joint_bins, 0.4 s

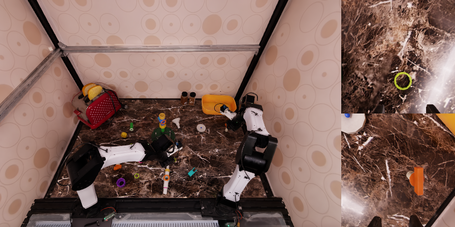R joints -14 106 90 -57 -10 -56, 400 -414 130, 32 7 -94, 59 -79 15, 28. L joints -57 105 65 -22 3 6, 234 -58 54, 23 -44 -87, -89 -46 0, 40. Camera -131 -52 878, 64 -1 -77, -1 -100 1

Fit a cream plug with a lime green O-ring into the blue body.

122 164 177 101 126 124 80 128 128 128 128 128 128 110
